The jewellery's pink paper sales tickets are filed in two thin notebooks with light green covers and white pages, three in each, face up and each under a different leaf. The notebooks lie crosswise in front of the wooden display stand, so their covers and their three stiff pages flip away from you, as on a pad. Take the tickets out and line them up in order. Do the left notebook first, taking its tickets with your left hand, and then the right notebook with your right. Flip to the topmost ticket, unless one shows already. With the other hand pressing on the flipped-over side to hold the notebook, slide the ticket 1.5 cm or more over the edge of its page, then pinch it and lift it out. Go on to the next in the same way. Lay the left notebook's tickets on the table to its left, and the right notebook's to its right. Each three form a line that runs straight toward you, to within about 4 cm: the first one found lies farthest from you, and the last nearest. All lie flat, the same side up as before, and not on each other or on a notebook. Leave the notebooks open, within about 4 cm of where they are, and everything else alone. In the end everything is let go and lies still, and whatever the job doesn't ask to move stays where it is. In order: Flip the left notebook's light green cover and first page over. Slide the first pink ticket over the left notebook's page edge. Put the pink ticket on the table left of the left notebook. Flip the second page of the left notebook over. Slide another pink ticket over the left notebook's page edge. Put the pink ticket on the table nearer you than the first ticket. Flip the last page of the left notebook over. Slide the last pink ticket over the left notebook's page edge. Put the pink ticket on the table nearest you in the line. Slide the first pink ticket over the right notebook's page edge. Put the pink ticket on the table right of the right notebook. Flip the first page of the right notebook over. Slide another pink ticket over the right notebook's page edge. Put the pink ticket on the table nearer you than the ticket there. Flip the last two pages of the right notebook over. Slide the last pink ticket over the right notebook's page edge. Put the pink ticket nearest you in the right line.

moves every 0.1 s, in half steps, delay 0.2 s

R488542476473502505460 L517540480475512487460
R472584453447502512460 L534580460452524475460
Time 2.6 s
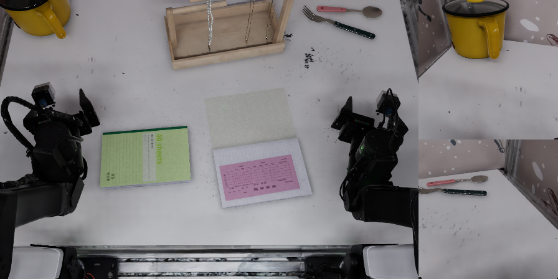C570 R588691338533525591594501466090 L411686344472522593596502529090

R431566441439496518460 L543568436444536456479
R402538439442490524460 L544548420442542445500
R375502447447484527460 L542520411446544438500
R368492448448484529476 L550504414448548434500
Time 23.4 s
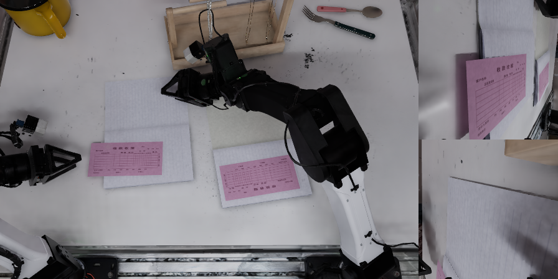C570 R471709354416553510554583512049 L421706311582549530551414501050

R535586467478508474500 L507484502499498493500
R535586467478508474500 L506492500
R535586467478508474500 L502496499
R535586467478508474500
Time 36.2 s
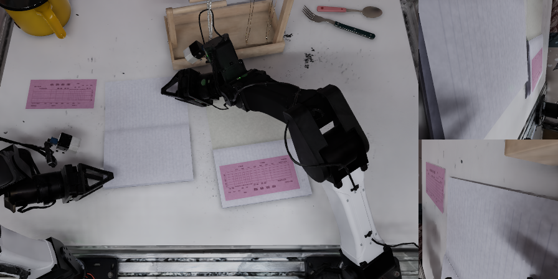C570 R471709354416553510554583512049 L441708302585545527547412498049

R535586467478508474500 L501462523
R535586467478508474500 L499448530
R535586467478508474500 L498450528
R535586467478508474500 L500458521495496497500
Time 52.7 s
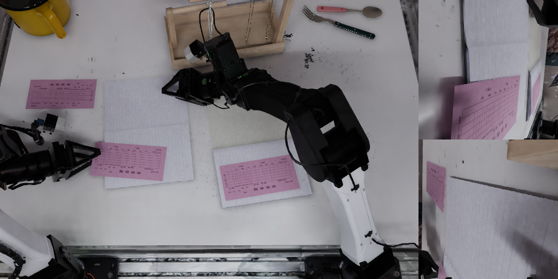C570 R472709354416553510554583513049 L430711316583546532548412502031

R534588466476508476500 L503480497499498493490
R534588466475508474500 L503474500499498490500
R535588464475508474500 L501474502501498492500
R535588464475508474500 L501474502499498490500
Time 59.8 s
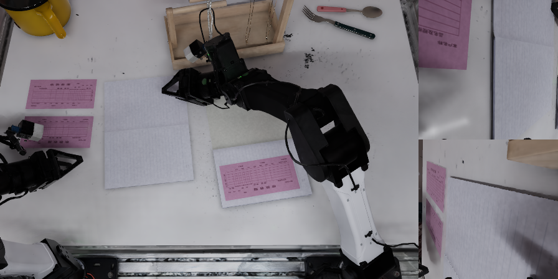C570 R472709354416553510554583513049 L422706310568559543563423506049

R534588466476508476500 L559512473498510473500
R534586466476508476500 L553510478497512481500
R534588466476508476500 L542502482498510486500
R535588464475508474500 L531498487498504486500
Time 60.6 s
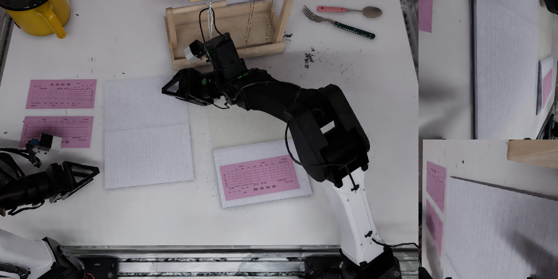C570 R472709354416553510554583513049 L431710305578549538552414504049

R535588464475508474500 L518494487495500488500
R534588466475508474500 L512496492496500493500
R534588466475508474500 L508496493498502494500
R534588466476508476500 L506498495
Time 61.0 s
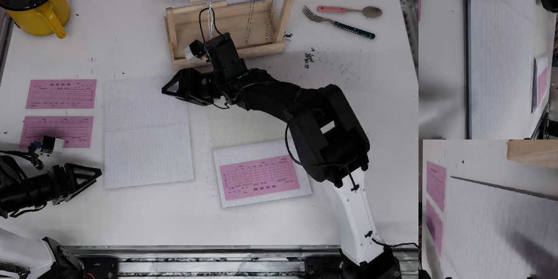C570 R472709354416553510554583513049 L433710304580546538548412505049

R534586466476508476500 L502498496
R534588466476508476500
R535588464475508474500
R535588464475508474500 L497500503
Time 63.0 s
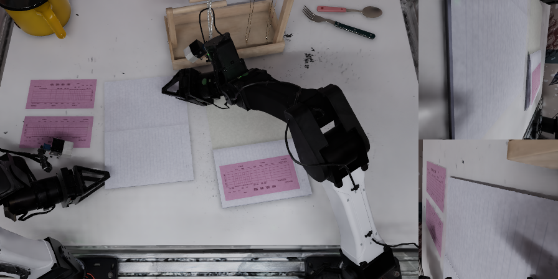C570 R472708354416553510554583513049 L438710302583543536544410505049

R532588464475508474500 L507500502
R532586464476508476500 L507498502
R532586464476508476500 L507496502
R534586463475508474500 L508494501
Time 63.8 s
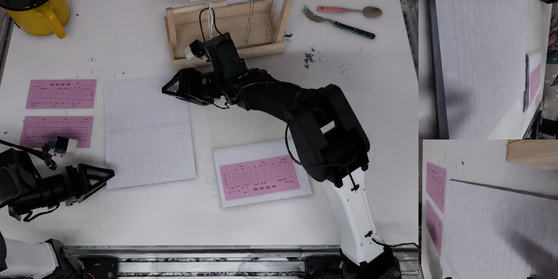C570 R472709355416553510554583513049 L441708303582544536546411505049

R534588463475508474500 L508450522
R534588463475508474500 L504452523
R534588463475508474500 L501458523
R534588463475508474500 L501478510494496500500
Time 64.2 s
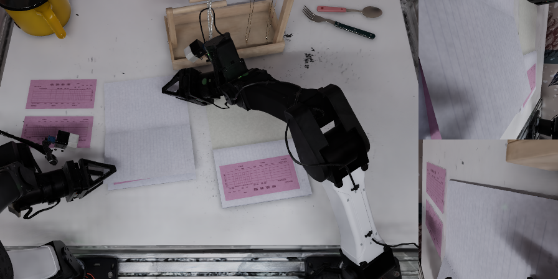C570 R472709355416553510554583513049 L442703305582545536547412503049

R534588463475508474500 L501488504
R534588463475508474500 L500494503
R534588463475508474500 L500494506
R534588463475508474500 L498494507
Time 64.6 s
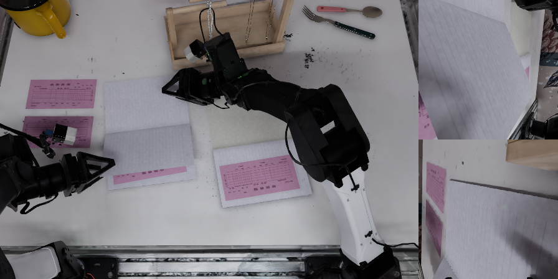C570 R472709355416553510554583513049 L443700306582545536546411506049

R534588463475508474500 L497494508
R534588463475508474500 L497496508
R534588463473508475500 L497500505
R534588463473508475500 L497502503
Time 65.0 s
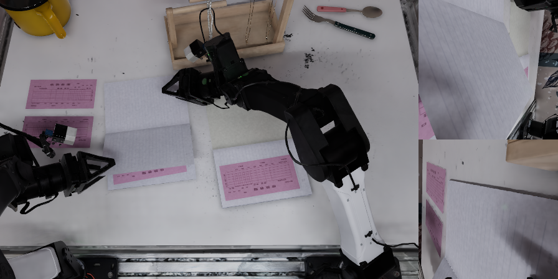C570 R472709355416553510554583513049 L443699306582545536545411507049

R534588463475508474500
R534588463475508474500
R534588463473508475500
R534588463475508474500
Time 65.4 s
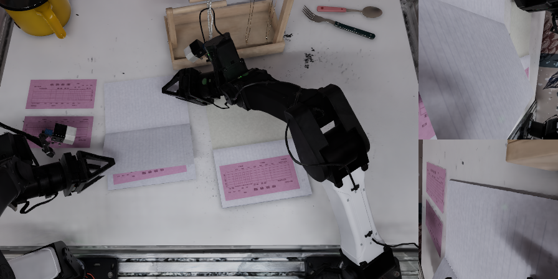C570 R472709355416553510554583513049 L443699306581545536546412507049

R514544485472508474500 L500502500500498500500
R492500507471508472500 L500502497496498498500
R491482505473506475500 L500490503487498503500
R496470493483502483500 L501476507478498508500
R519474476488496492500 L499436551489502512500
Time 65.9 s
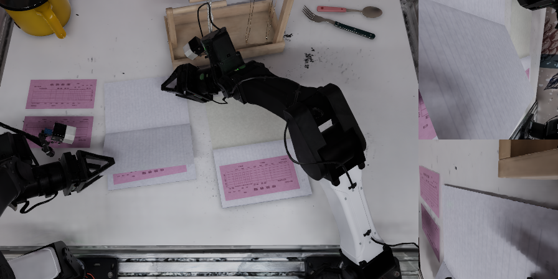C570 R470706359420559509559580507049 L442699307581546537547412508049

R534472476495494497500 L499406588498504513500
R564462482500492503500 L491414627502502509500
R592456481501492507500 L485440645497500503500
R603450491502496509500 L483492636489498499500
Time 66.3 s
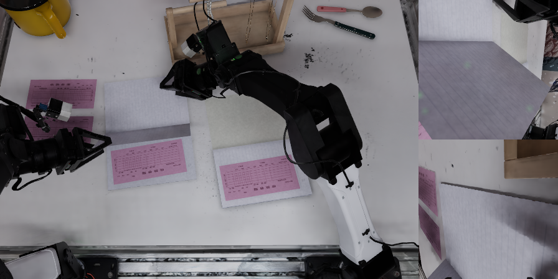C570 R472707356422562504562578504049 L442686318578551536553416503049

R594448496505498509500 L484520625489498499500
R560452493504496507500 L489542589490498504500
R536460487502494506500 L491550566494496511500
R513464481502494506500 L501548502494492521500
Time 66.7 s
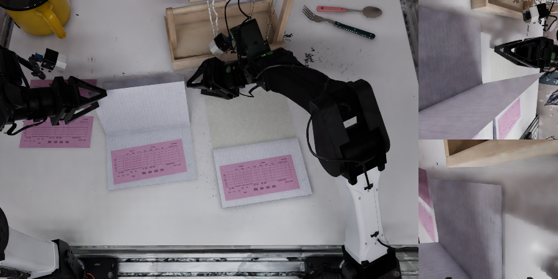C570 R489706357421561505561579501049 L439682341578552535554416504049

R504466480504494505500 L509542452494490529500
R503464485504496505500 L521538405491482539500
R499460490504496505500 L527528384494474548500
R499460490504496505500 L555530402500472552500
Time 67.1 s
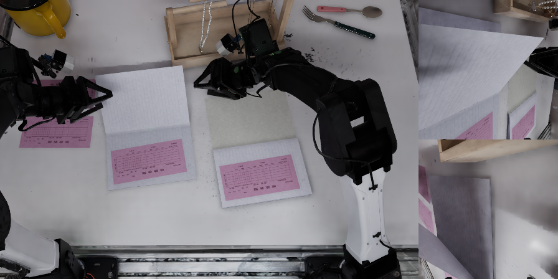C570 R492706356421561503561579501049 L440690340572561534562422509049

R499460490504496505500 L579540426503472553500
R501464492504498505500 L608560457502478551500
R500478494 L619570476499478548500
R500498494 L622570500498482544500
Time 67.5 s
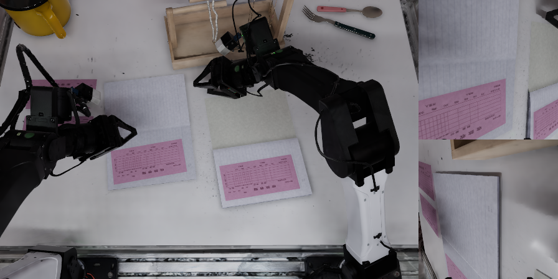C570 R492702356420560504560580503049 L455693320554576535579440509049

R500510497 L619568516498486541500
R502512499 L603546540503486531500
R502510499 L590530549508486522500
R500510500 L561518543509488513500
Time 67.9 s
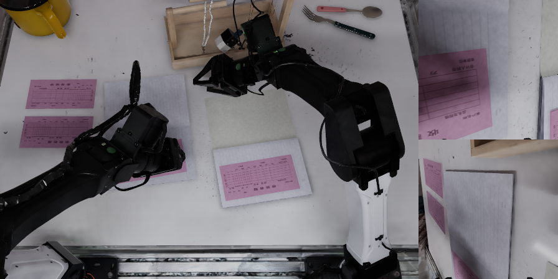C570 R492699355419558504559581504049 L478705313537589528591460507049

R500510500 L542516530506492510500
R501508502 L517512520504492507500
R501508502 L505510515502494506500
R501508502 L497510508502494506500
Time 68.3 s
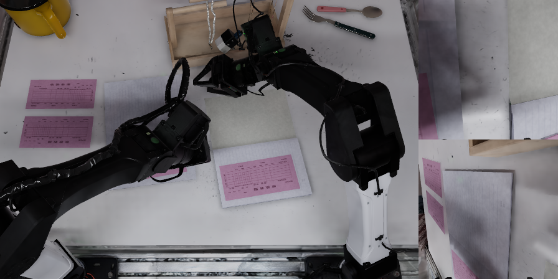C570 R492700355419559504559581504049 L490707318531590531593465508049

R500506500 L495512507502496506500
R500506500 L495512507502496506500
R500506500 L494512505502496506500
R500506500 L497510505
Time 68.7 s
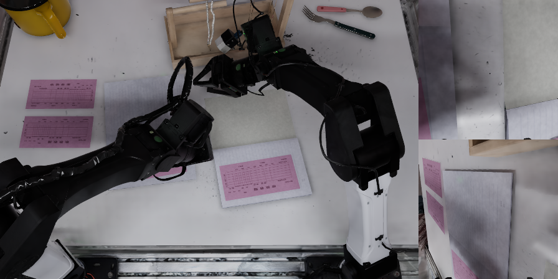C570 R492700355419559504559581504049 L490707319530590531594466508049

R500506500 L498506504
R500506500
R501506502
R500506500
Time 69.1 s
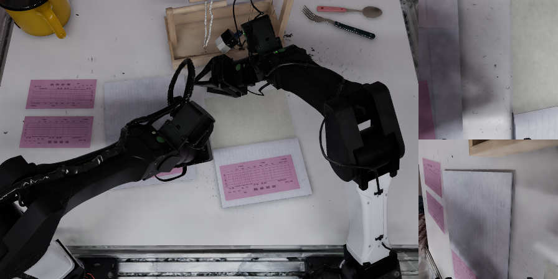C570 R492700355419559504559581504049 L489709319527591532594468510049

R500506500
hold
hold
hold
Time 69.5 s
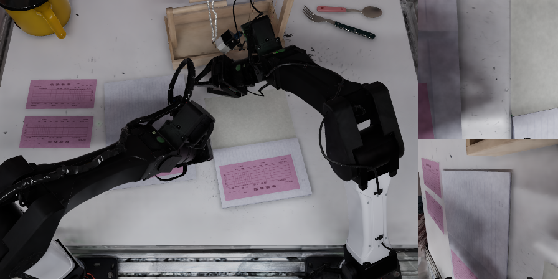C570 R492700355419559503559581503049 L490708319527590533594468510049

hold
hold
hold
hold
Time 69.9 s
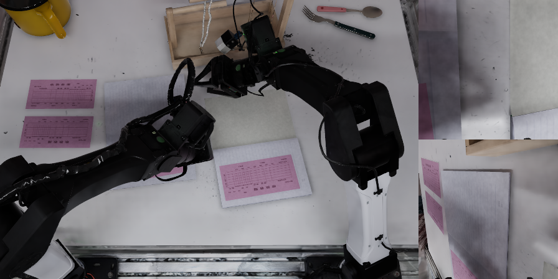C570 R492700355419559503559581503049 L490708319528590533594468510049

R483506504499504496500 L503508497
R465512509499508493500 L505514496502500496500
R433516505499506490500 L503524495
R401512501502502490500 L498530494
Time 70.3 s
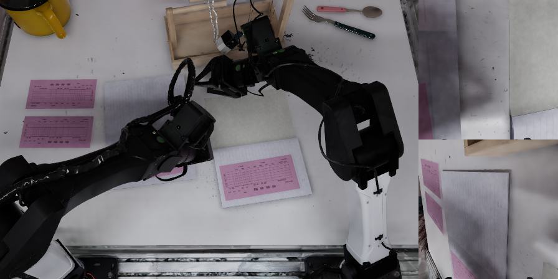C570 R491701355420559504559580502049 L490709320528590533594467509049

R395498504509498495500 L491534489497500503500
R407492506511498498500 L485532486
R442500513510500499500 L488522486
R469508519511504501500 L490516488
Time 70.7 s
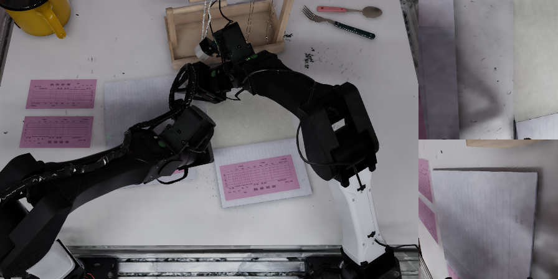C570 R476706352422563501563578503049 L490712319529590534594467509049

R484516522511504504500 L492510491
R487518519515502505500 L489510491
R501540502510502502500 L489510491
R514568485503502497500 L489510491
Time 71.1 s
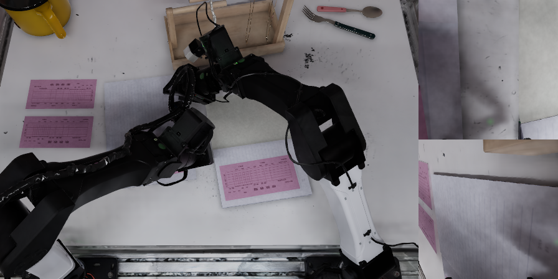C570 R473708354422562504562578505049 L490713319529590534594466509049

R523578475495502491500 L491510489
R531590468486504483500 L491510489
R532588470482506479500 L490510488495500504500
R532588470482506476500 L490510488495500504500
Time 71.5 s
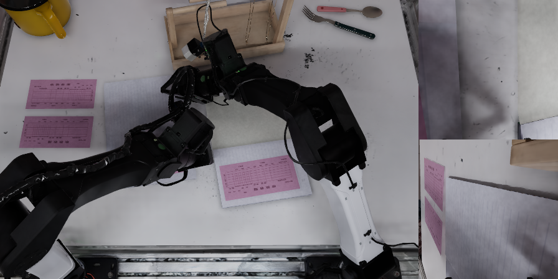C570 R471708355416554506554583513049 L490713319529589535594466509049

R532588470481508474500 L490510488495500504500
R532588470479508473500 L490510488495500504500
R532588470478508471500 L491510489495500504500
R532588470478508471500 L491510489494500502500
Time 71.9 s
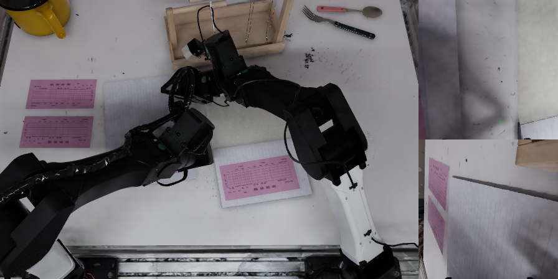C570 R471708355415552507552584515049 L490713319529589535594466509049

R532590470478508471500 L491510489494500502500
R532590470478508471500 L491510489494500502500
R532588470478508471500 L490510488494500502500
R532588470478508471500 L490510488494500502500
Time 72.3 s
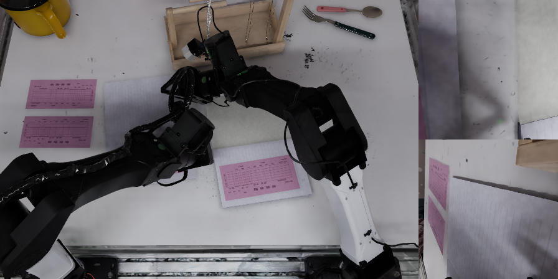C570 R471708355415552507552584515049 L490713319529589535594466509049

R532588470478508471500 L490510488494500502500
R532588470478508471500 L491510489494500502500
R532588470478508471500 L490510488493500504500
R532588470478508471500 L481510493494502502500
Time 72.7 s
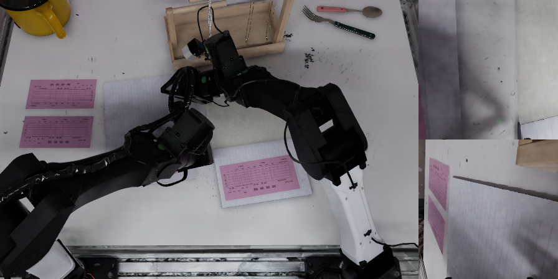C570 R471708355415552507552584515049 L490713319529589535594466509049

R532590470478508471500 L470510496494502502500
R532590470478508471500 L457510490494504502500
R532588470478508471500 L443512483494504505500
R532590470478508471500 L432512479494502508500
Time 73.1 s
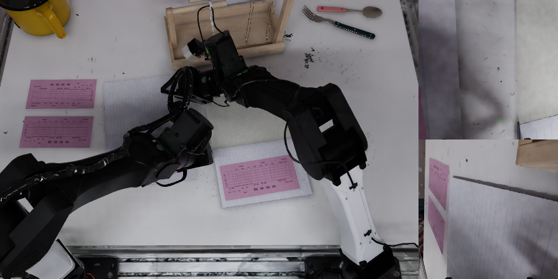C570 R471708355415552507552584515049 L490713319531588535593464508049

R532590470478508471500 L429512476492502509500
R532588470478508471500 L442512479492502509500
R532588470478508471500 L453512480492500509500
R532590470478508471500 L462506472486500512500
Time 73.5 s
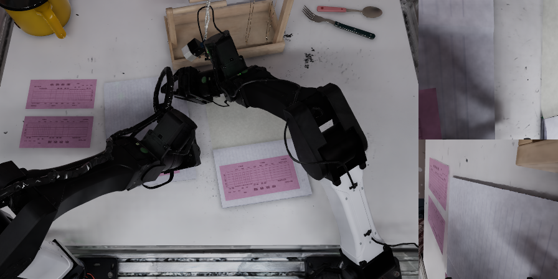C570 R471708355415552507552584515049 L482713318531588536593464509049

R532590470478508471500 L463500466482500516500
R532590470478508471500 L482466476488506505500
R533588471478508471500 L505432490496512493500
R533588471478508471500 L492422491501522470500
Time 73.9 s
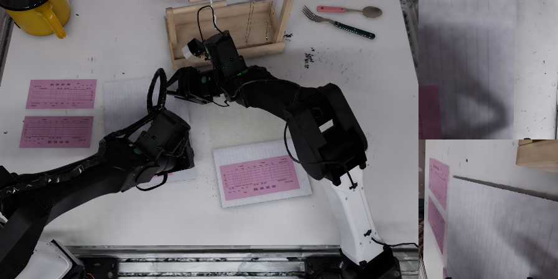C570 R471708355415552507552584515049 L479713316528590533594467510049

R532588470478508471500 L475422490505528454500
R532590470478508471500 L420440469503530442500
R532588470478508471500 L390458449503534436500
R532588470478508471500 L376456448509532431500
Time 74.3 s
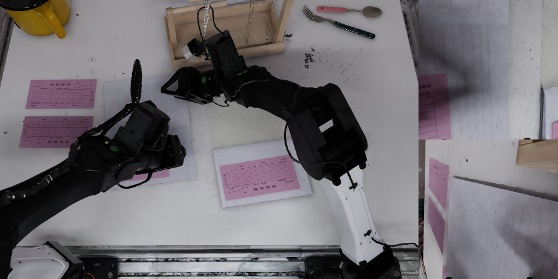C570 R471708355415552507552584515049 L474705314540586530590456507049

R532590470478508471500 L379450449517534427500
R532588470478508471500 L382458462521526432500
R532590470478508471500 L383470472522520436500
R532588470478508471500 L406480486518514445500
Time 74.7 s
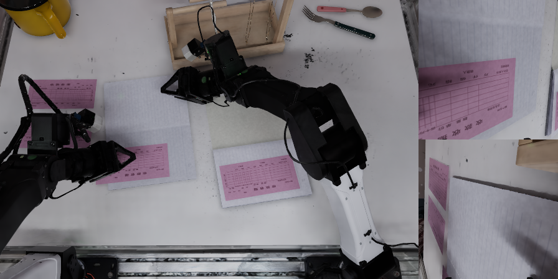C570 R471708355415552507552584515049 L447703310562572531574433508049

R532588470478508471500 L419480501522508452500
R532588470478508471500 L444480506520504465500
R532590470478508471500 L463480506516500473500
R532590470478508471500 L487474506513500481500
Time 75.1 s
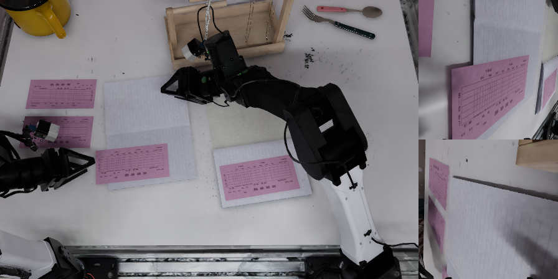C570 R471708355415552507552584515049 L427706309577555531555417509049

R532590470478508471500 L498472507511500485500
R532588470478508471500 L504472505508500488500
R532588470478508471500 L502472506506498489500
R532588470478508471500 L502474506504496489500
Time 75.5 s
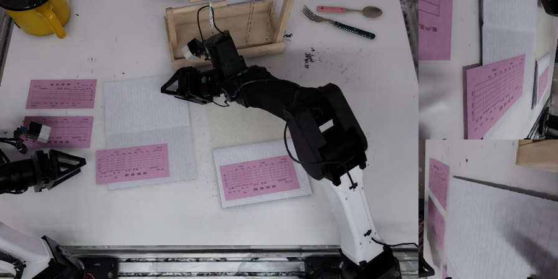C570 R471708355415552507552584515049 L424707309581550532551414505049

R532590470478508471500 L501476507504496489500
R532590470478508471500 L501480507502496490500
R532590470478508471500 L501486504502496493500
R532588470478508471500 L503492500
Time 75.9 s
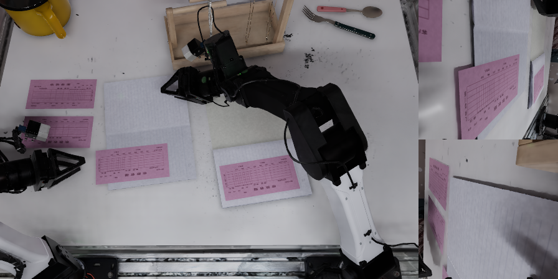C570 R471708355415552507552584515049 L424704310582547533548413503049

R532588470478508471500
R532588470478508471500
R532590470478508471500
R532590470478508471500
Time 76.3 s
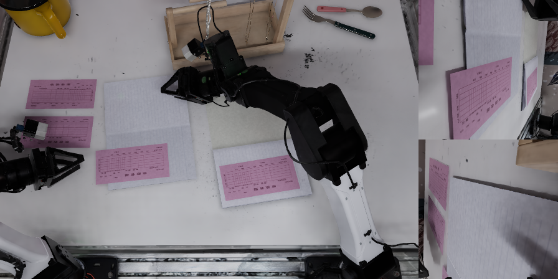C570 R471708355415552507552584515049 L424703310583544534546411504049

R532588470478508471500
R532588470478508471500
R532588470478508471500
R532588470478508471500
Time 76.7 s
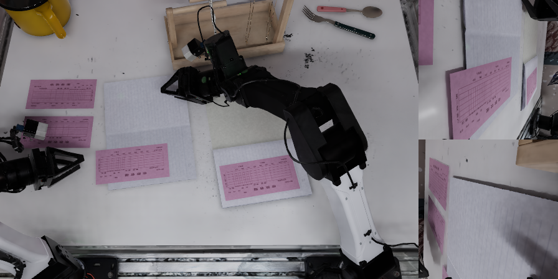C570 R471708355415552507552584515049 L424703310583544534546411504049

R532590470478508471500
R532590470478508471500
R532590470478508471500
R532588470478508471500
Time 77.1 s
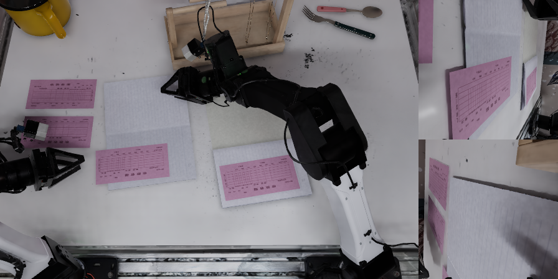C570 R471708355415552507552584515049 L425703310583544534546411504049

R532588470478508471500
R532590470478508471500
R532588470478508471500
R532588470478508471500
